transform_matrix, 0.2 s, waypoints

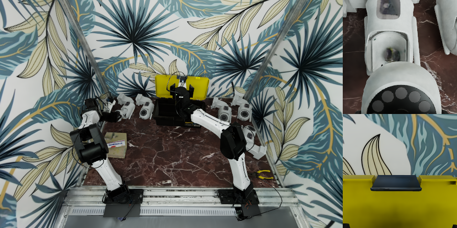R 552 -12 305, 99 -10 -7, -10 -100 0, 87. L 458 427 124, 60 -30 -74, -31 -94 14, 62. Camera -125 58 884, 62 0 -79, 0 -100 0
right matrix: 0.072 -0.098 0.993 0.552 -0.006 -0.995 -0.098 -0.012 0.997 0.002 -0.072 0.305; gripper: 0.087
left matrix: 0.740 -0.311 0.597 0.458 -0.150 -0.941 -0.304 0.427 0.656 0.135 -0.743 0.124; gripper: 0.062

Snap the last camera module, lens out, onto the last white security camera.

right matrix: 0.072 -0.098 0.993 0.552 -0.007 -0.995 -0.098 -0.012 0.997 0.000 -0.072 0.308; gripper: 0.088
left matrix: 0.747 -0.301 0.593 0.457 -0.143 -0.944 -0.298 0.438 0.649 0.138 -0.748 0.119; gripper: 0.050
